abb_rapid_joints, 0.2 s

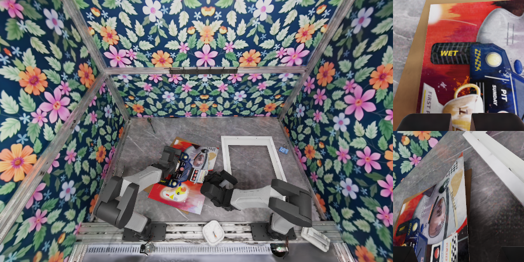R joints 67 97 39 10 52 86, 245 -4 44, 89 7 -45, -26 -74 -62, 26. L joints -21 88 39 -3 -8 -1, 318 204 18, 62 -10 -78, -28 -96 -10, 0. Camera -103 47 903, 63 1 -78, 0 -100 -1
T_ROB_R: MoveAbsJ [66.9,96.7,39.0,9.7,52.1,85.6], vmax, fine, tool0;
T_ROB_R: g_MoveTo 26.0;
T_ROB_L: MoveAbsJ [-21.5,88.0,39.3,-3.2,-7.6,-0.7], vmax, fine, tool0;
T_ROB_L: g_MoveTo 0.0;

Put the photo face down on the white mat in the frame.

T_ROB_R: MoveAbsJ [66.8,96.9,38.3,9.8,52.1,85.0], vmax, fine, tool0;
T_ROB_R: g_MoveTo 25.5;
T_ROB_L: MoveAbsJ [-22.4,88.6,39.2,-2.5,-6.6,-1.3], vmax, fine, tool0;
